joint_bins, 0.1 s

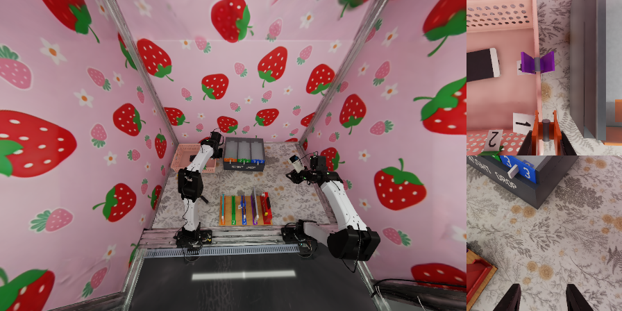R joints -5 66 60 -51 -22 -30, 290 -275 204, 56 32 -76, 50 -87 0, 45. L joints -16 120 112 -57 -7 -9, 488 194 157, 44 1 -90, -7 -100 -4, 22. Camera -119 87 893, 63 -2 -77, -3 -100 0

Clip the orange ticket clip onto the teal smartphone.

128 128 128 128 128 128 125 125 115 112 132 128 124 41
